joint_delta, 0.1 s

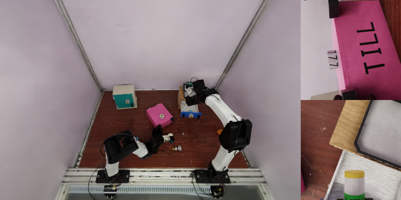R joints 13 103 96 -51 -1 -4, 448 -213 180, 49 12 -86, 26 -97 1, 20. L joints -62 106 33 53 -46 76, 295 9 76, 93 -24 -26, -25 8 -97, 27. Camera -112 59 873, 64 1 -77, 0 -100 -2

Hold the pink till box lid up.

R500500500500500500480 L501500497514513502499
